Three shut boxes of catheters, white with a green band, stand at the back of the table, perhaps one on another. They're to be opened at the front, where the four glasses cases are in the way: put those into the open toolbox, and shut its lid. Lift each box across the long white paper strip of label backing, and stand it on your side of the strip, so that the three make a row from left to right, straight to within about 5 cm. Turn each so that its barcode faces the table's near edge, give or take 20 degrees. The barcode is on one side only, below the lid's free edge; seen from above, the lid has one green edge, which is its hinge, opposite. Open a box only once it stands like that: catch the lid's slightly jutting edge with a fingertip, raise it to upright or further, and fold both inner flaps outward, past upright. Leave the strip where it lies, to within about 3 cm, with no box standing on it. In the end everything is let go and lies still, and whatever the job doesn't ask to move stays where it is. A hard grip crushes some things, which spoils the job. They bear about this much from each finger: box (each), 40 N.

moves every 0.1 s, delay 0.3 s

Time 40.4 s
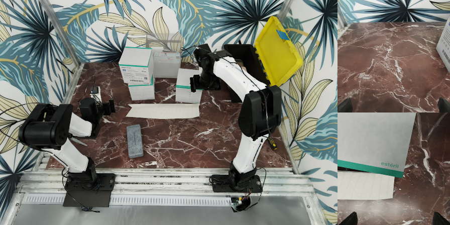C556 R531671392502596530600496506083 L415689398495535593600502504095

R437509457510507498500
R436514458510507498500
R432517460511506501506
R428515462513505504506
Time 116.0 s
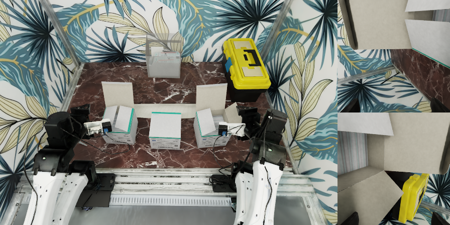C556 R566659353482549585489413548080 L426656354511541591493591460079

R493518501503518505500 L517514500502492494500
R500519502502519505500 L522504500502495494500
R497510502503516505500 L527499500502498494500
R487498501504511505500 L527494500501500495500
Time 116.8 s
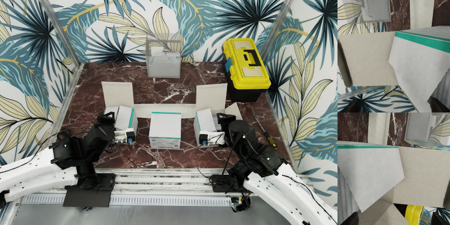C556 R548666349478548585487412546080 L442666352510541590491591459079

R485465511503508507500 L537466506503498490500
R475459511505507509500 L541477502501501493500
R468461509505507510500 L540485500500502496500
R464473504503503507500 L527489499500502496500
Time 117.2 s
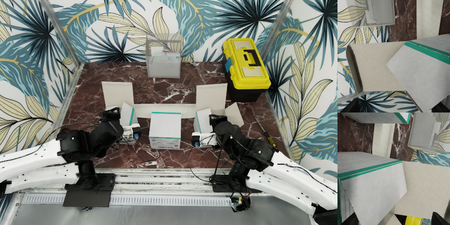C556 R541666350479551584483414548080 L450659353509541591491591460079

R464482500501500504500 L516490499500501495500
R478486501501501504500 L484492495500497496500
R489486503502503505500 L460494490499494500500
R519490500501506502500 L446489480501492500500
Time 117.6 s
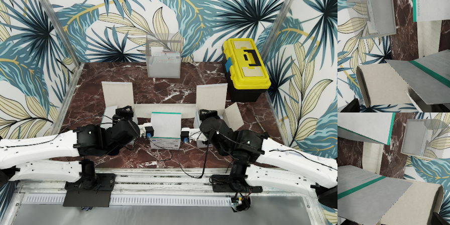C556 R529660350477550583482414547080 L459658353510543590487590459079

R541494496499508499500 L441489472501491501500
R559490487500512499500 L469488468500498501500
R566489481501515498500 L494482470499505499500
R540483476501506501500 L499485482500503498500
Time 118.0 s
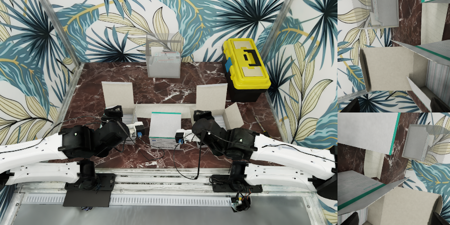C556 R528660349478551583480414548080 L449654350509541591494591460079

R513476474502497504500 L494491493
R505480485502499504500 L488495500501495499500
R508487496502504503500 L492494500501497499500
R513494505502509501500 L495494500
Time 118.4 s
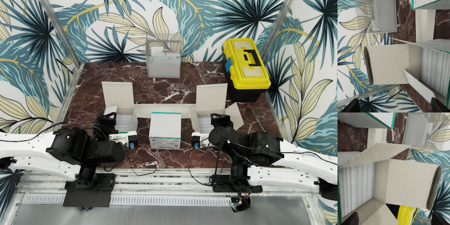C556 R540655340476550583483413547080 L447651341515542590492591459079

R510494505502507501500 L497494500
R507493504502506501500 L499495500
R505493504502505501500 L500497500
R503493503501504501500
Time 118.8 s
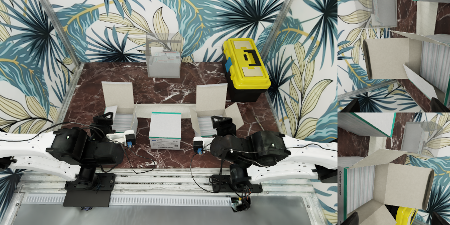C556 R540653338474549583484413547080 L445651341513541590495591459079

R502495502
R501497501
hold
hold
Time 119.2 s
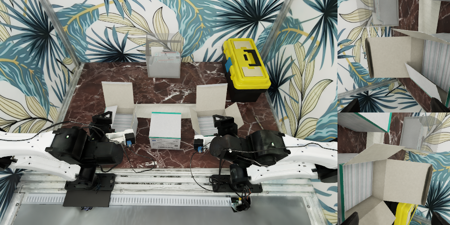C556 R541652339477548584486413546080 L445650341512541590495591459079

hold
hold
hold
L500514502500504501500
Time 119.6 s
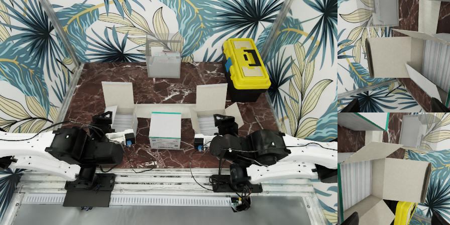C556 R542652339477548585487412546080 L445650341512541590495591460079

L499527504499507501500
L492541507499508502500
L489545508499508501500
L499534509499508501500
L510523511499510501500
L516509514500509500500
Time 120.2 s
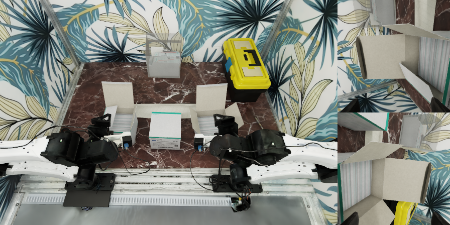C556 R542652339477548585487412546080 L441657343515540591494592461079

L518502516500509498500
L518501516500509498500
L516502516500509497500
L513503513499510499500
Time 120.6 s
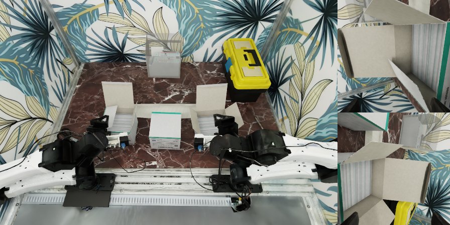C556 R542652339477548585487412546080 L437664347513540591492592460079

L511501510498510500500
L510495506498514499500
L510489503497517499500
L503479503500517497500
